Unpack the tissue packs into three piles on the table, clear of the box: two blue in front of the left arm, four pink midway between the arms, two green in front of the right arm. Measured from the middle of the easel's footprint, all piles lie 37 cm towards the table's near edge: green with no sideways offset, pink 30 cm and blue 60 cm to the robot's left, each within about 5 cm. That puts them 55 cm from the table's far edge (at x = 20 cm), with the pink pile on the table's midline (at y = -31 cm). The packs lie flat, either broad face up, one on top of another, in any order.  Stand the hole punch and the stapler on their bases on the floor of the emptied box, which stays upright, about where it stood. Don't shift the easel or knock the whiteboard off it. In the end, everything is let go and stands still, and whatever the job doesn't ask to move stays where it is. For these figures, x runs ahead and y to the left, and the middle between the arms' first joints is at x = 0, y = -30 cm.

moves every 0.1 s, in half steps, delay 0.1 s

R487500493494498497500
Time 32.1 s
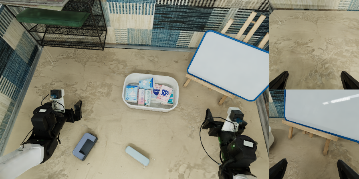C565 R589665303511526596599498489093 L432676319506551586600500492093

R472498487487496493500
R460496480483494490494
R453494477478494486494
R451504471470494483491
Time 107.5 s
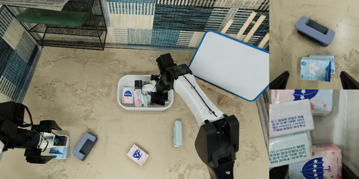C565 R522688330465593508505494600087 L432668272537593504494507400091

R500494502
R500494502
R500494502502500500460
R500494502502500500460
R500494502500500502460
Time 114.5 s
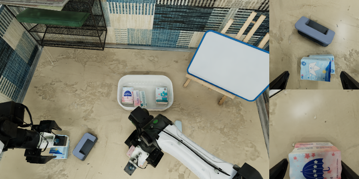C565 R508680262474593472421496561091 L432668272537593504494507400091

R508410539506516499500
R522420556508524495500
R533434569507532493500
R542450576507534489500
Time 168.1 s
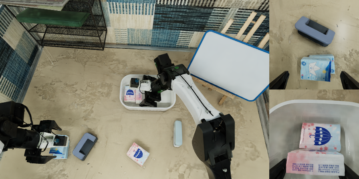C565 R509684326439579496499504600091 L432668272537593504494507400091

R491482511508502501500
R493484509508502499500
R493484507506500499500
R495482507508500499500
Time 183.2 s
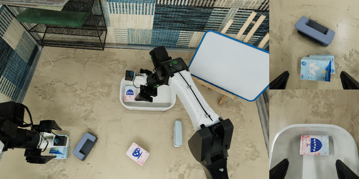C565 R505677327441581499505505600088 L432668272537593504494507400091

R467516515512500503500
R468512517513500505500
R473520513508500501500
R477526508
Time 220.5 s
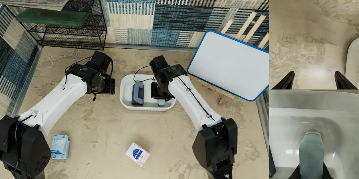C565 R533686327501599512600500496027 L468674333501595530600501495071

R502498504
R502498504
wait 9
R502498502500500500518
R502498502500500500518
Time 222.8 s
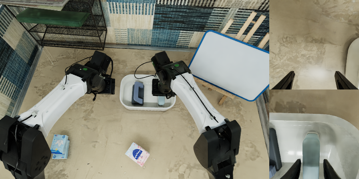C565 R533678329500599516600501495043 L468674333501595530600501495071

R504440481494500499507
R507456473490500497507
R514472458487500495518
R515478452487500495515
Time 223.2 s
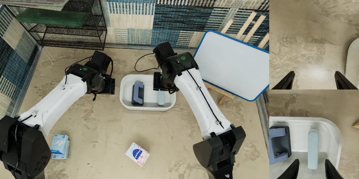C565 R534667329499598518600502495052 L468674333501595530600501495071

R518478446490500497521
R517454448498500500514
R515436450506500503522
R514432456511500505515
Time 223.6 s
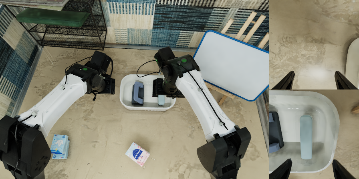C565 R537668321502600509600498495080 L468674333501595530600501495071

R512442459511500505509
R510454465508500503500
R507466471506500503500
R505470475506500503500
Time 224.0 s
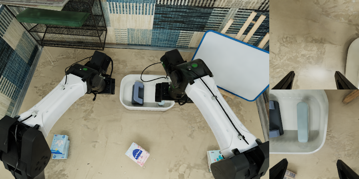C565 R540661313502599511600499495092 L468674333501595530600501495071

R504472477506500503500
R502470482506500503500
R501468486506500503500
R501470486506500503500
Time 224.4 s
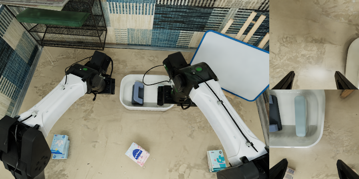C565 R541658310501599511600499495092 L468674333501595530600501495071

R502474482
R502474480
R499476486
R497478492
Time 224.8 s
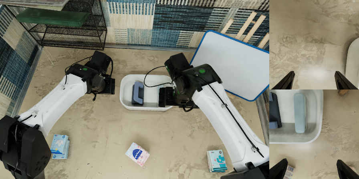C565 R542657307501599511600499495092 L468674333501595530600501495071

R495482494
R496484496
R496484496
R496486496
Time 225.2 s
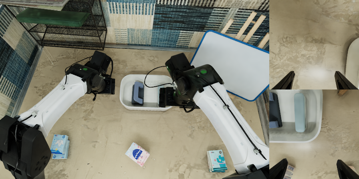C565 R542656307501599512600500495092 L468674333501595530600501495071

R496490496
R496496498
R496500498
R496502500
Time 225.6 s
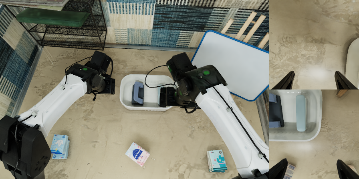C565 R542654307500599514600500495092 L468674333501595530600501495071

hold
hold
hold
hold
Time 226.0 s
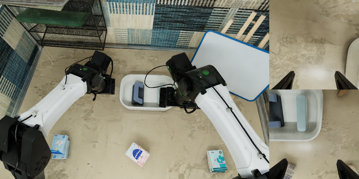C565 R542654307500599514600500495092 L468674333501595530600501495071

hold
hold
hold
hold
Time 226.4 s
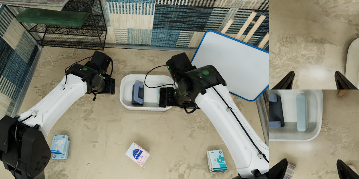C565 R542654307500599514600500495092 L468674333501595530600501495071

hold
hold
hold
hold
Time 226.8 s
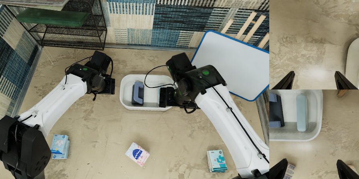C565 R542654307500599514600500495092 L468674333501595530600501495071

done
